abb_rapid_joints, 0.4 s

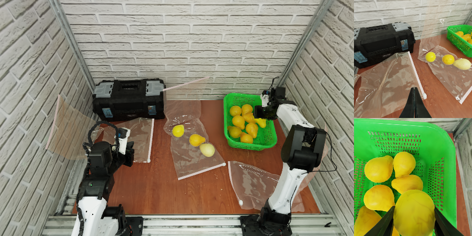R joints -12 119 98 -37 -4 -7, 519 -401 118, 53 -4 -84, -7 -100 0, 57. L joints 1 36 34 -23 19 9, 266 252 228, 86 -31 -41, -34 -94 -1, 0. Camera -127 67 883, 63 -1 -78, -1 -100 0
T_ROB_R: MoveAbsJ [-11.7,118.6,98.2,-37.0,-4.2,-6.7], vmax, fine, tool0;
T_ROB_R: g_MoveTo 57.4;
T_ROB_L: MoveAbsJ [0.6,36.3,33.8,-23.0,18.6,9.1], vmax, fine, tool0;
T_ROB_L: g_MoveTo 0.0;

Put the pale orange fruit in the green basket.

T_ROB_R: MoveAbsJ [-11.7,118.8,98.2,-37.0,-4.2,-6.7], vmax, fine, tool0;
T_ROB_R: g_MoveTo 67.4;
